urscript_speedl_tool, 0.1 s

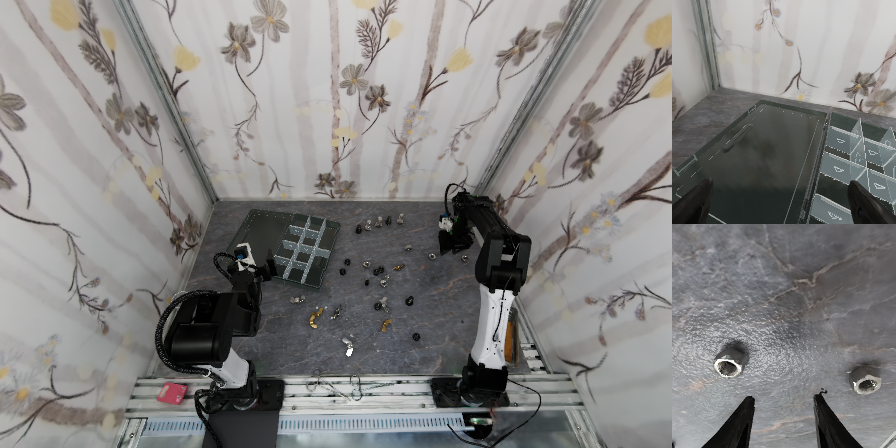R 432 857 577, -1 100 -6, 99 1 10, 41. L -250 775 499, -11 16 98, 98 -12 13, 93. Camera 907, 1 77 63, 100 -2 0

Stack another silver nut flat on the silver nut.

speedl(in_tool([-0.027, 0.097, 0.027, 0.02, 0.00, -0.32]), a=5) # right
rq_move(126) # right
speedl(in_tool([0.000, 0.000, 0.000, 0.00, 0.00, 0.00]), a=5) # left
rq_move(0) # left
